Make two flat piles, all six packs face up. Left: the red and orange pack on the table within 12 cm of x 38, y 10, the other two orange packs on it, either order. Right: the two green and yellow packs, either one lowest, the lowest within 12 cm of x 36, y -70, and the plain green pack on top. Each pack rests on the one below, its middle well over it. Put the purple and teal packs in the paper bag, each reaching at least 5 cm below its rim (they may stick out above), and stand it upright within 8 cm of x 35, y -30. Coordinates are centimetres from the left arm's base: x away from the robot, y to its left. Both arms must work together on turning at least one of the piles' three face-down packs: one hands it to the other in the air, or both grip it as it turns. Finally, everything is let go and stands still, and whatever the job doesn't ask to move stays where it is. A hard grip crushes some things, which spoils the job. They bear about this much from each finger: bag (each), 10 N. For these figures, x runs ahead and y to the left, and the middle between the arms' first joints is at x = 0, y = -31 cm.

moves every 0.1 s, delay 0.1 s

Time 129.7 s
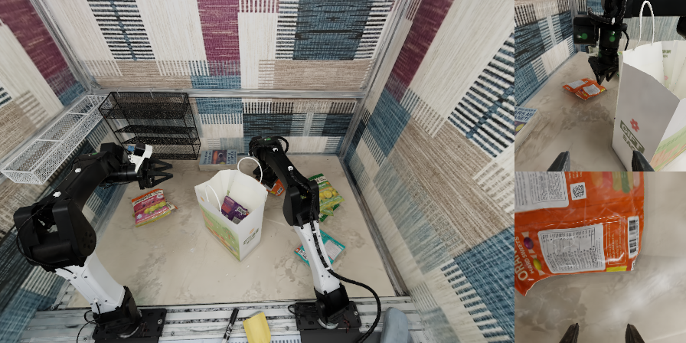C547 R516680397511599511578498437033 L429633374594520528529499404044

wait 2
R500506500
R501511501500499500500
R503523501499497500500
R503531503500496500500
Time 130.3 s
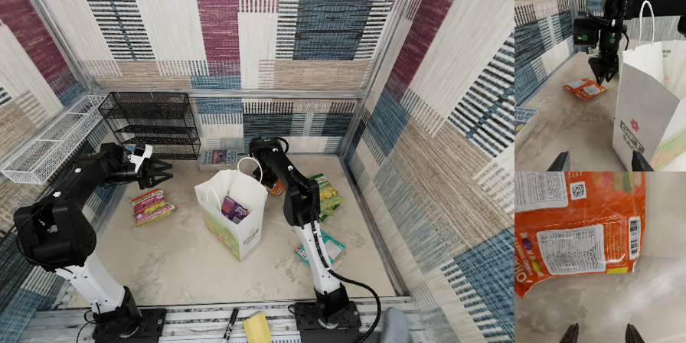C547 R516682397511599511578498438033 L429633374594520528529499404044

R501534504501496500500
R500533506502498501500
R499525508503499502500
R499518508503499502500
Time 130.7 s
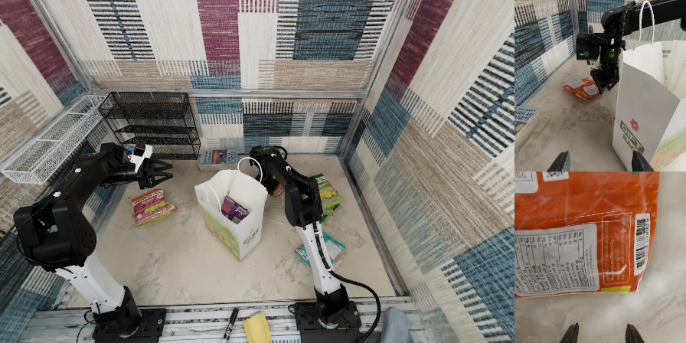C547 R517692396512599509580496440033 L429633374594520528529499404044

R503511511503497502500
R508508512502496501500
R515506514502489500500
R520506516502484498500
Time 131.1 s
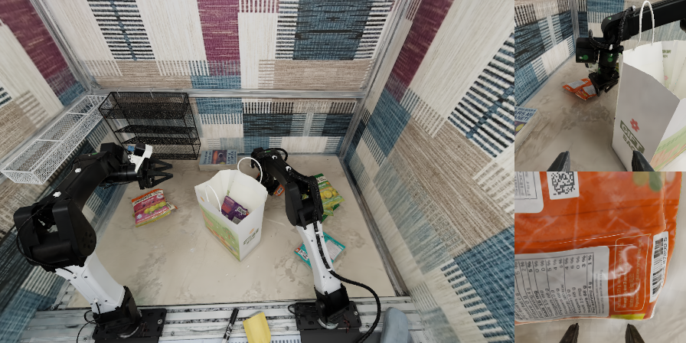C547 R518695399511599513581499441033 L429633374594520528529499404044

R521506516504477497500
R520504518506473496500
R519503520508471496500
R517502525510470496500
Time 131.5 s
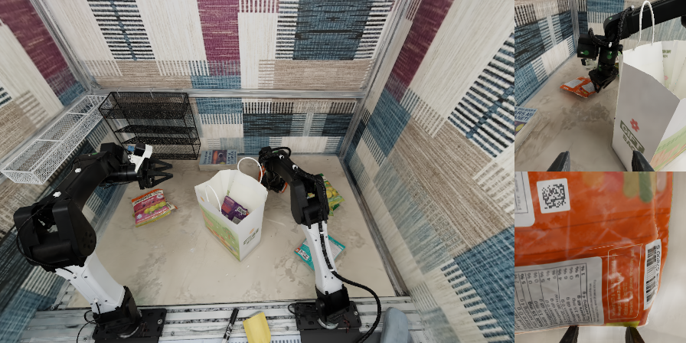C547 R524696403510598518591499458033 L429633374594520528529499404044

R515502528511469497500
R513502530511468498500
R511502532508468499500
R509502532506467500500
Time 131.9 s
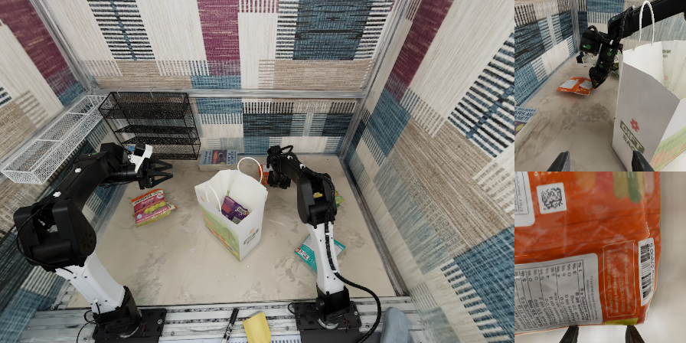C547 R530696409506596528599499485033 L429633374594520528529499404044

R506503533504467501500
R504507534503466501500
R501518529501466501500
R500527520499466500500
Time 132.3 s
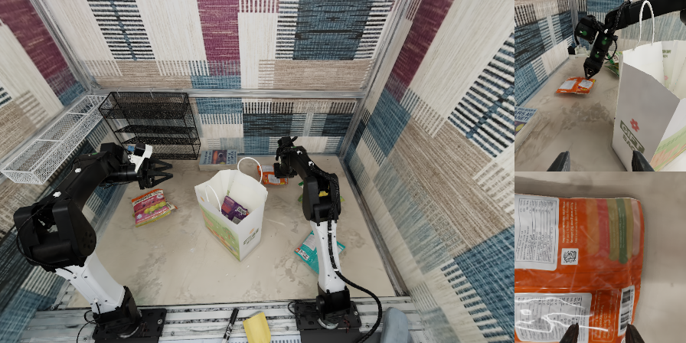C547 R534689421496592538599499513033 L429633374594520528529499404044

R498530516500466501500
R497527517503467503500
R495523519506468504500
R493521521509469505500
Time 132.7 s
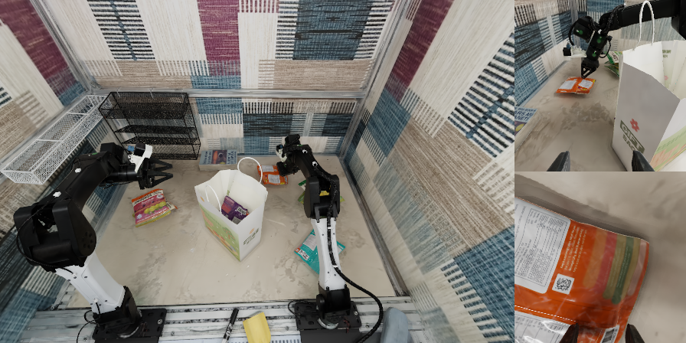C547 R536691428485591539591498541033 L429633374594520528529499404044

R490520522513470504500
R487521523515470503500
R486521523517471503500
R485525521517471502500
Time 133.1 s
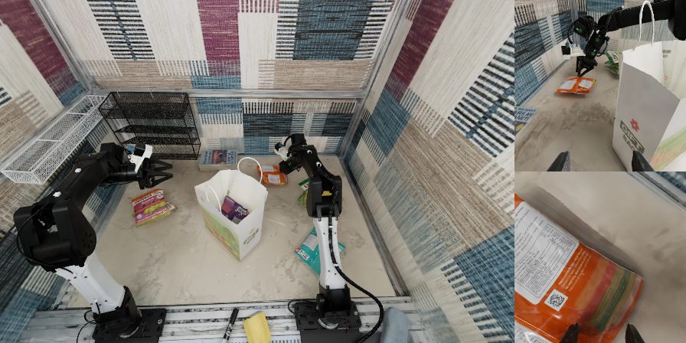C547 R536690434472585545577492563033 L429633374594520528529499404044

R485528520517472502500
R486529518517472502500
R487529515515474503500
R489529513513476503500
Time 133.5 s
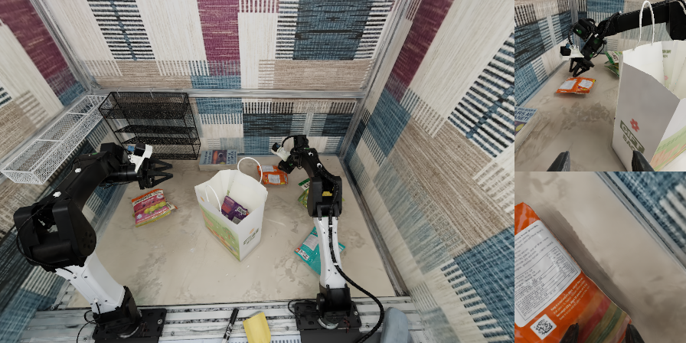C547 R533690440460576551560480578033 L429633374594520528529499404044

R494531507509482503500
R498534502505488502500
R501534495501492502500
R502535493499494503500
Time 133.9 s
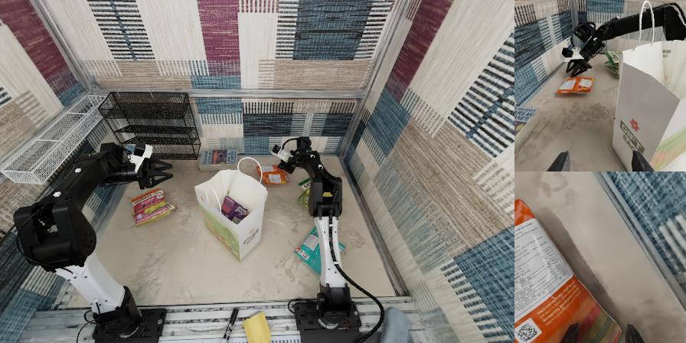C547 R533692443452570553548471583033 L429633374594520528529499404044

R500531493498495503500
R499524495498496503500
R496520497499496503500
R495519497499497503500
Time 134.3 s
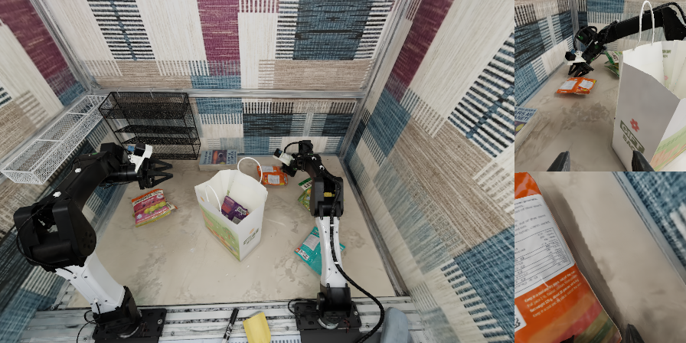C547 R535696441451570552547471583033 L429633374594520528529499404044

R495519497499497504500
R495519497498497504500
R495517497498497503500
R496517497498498503500
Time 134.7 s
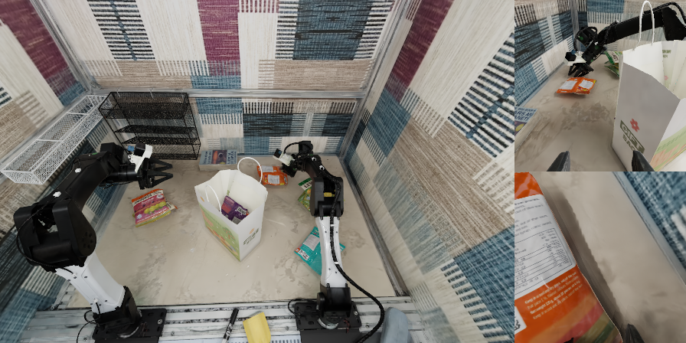C547 R534696441450569552546471584033 L429633374594520528529499404044

R497517497498498502500
R498516497497499501500
R499515496497500500500
R500514495496500499500
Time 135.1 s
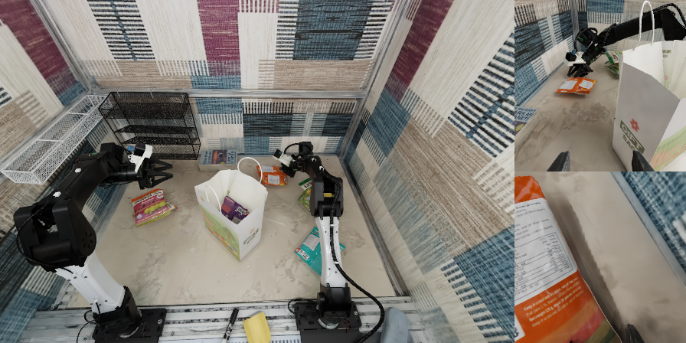C547 R533697442447567552545471584033 L429633374594520528529499404044

R501514495496501499500
R502513495496501499500
R502513495496501499500
R502512495496501499500
R503509494496501499500
R504506493496501499500
R507498489496501498500
R510489485496501498500
R512476478496501498500
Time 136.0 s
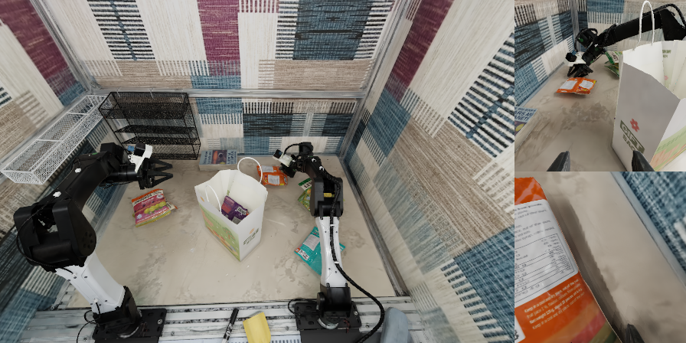C547 R533697442446566552545471584033 L429633374594520528529499404044

R513463472495502498500
R510456469493509498500
R506448471493515499500
R500447473491527499500
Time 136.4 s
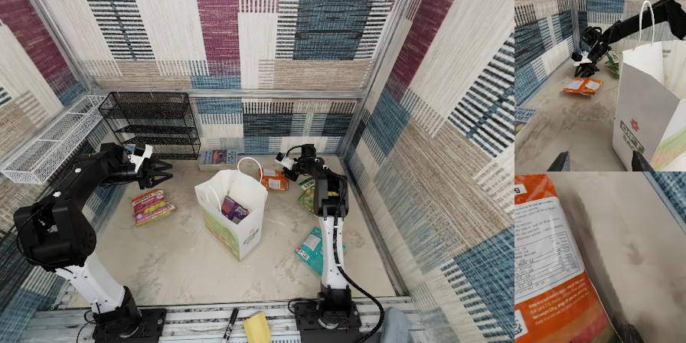C547 R536697432448572546547479586033 L429633374594520528529499404044

R496446478490537499500
R489445480490544499500
R486445483491547499500
R490448481490550499500
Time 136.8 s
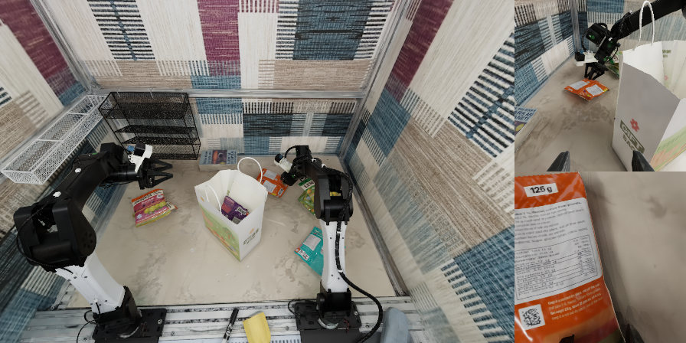C547 R535695421466584543571493570033 L429633374594520528529499404044

R496452479489552500500
R500454476488553500500
R500452476488553499500
R499448484493545499500
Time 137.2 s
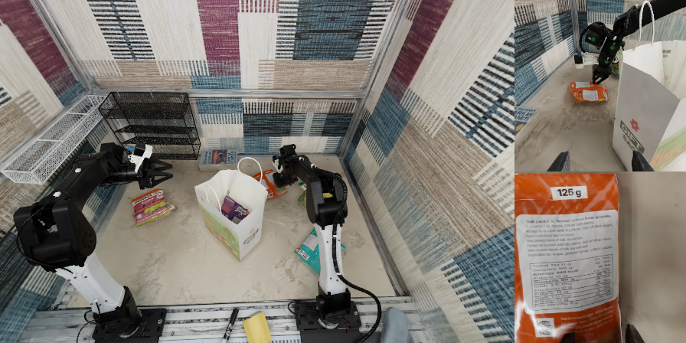C547 R531694411489594533594499533033 L429633374594520528529499404044

R499455489496537499500
R503470491498525500500
R506480494500516499500
R505482499502510499500
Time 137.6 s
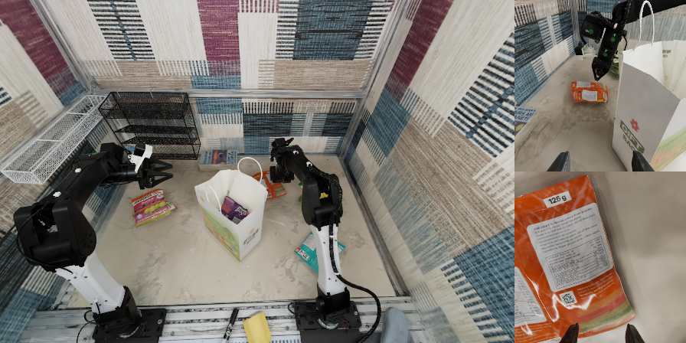C547 R529686407500596527600500503033 L429633374594520528529499404044

R503479504505506499500
R501478506506504499500
R500477508507503500500
R499477508507502500500
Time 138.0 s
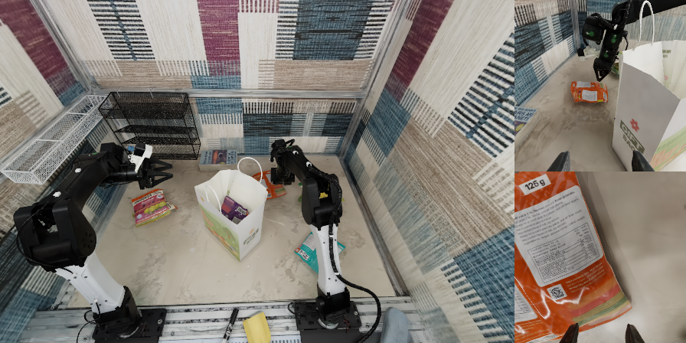C547 R531687405502597524600498497033 L429633374594520528529499404044

R498478508507501500500
R498480506506500501500
R498483504505500501500
R499485504504500501500
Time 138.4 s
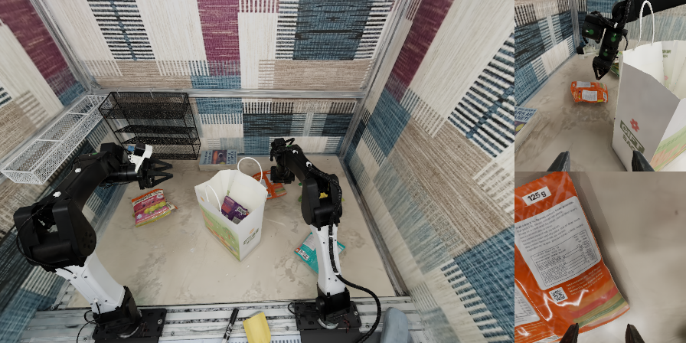C547 R531685406504596526600498496033 L429633374594520528529499404044

R499488503503500501500
R499494503
hold
hold
